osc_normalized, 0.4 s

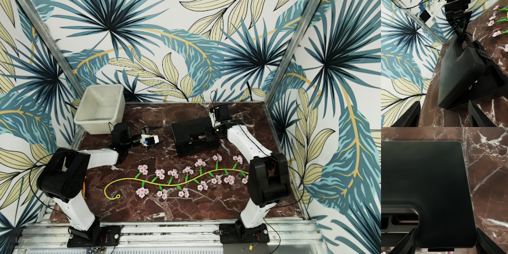R 421 -210 128, 49 11 -86, 23 -97 0, 71. L 402 50 155, 41 -90 -16, -69 -19 -70, 60. Camera -99 -74 880, 60 -2 -80, -2 -100 1

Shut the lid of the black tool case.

[-0.062, 0.009, -0.213, 0.069, -0.252, 0.031, -0.41, -0.006, 0.000, 0.000, 0.002, 0.003, 0.002, -0.31]
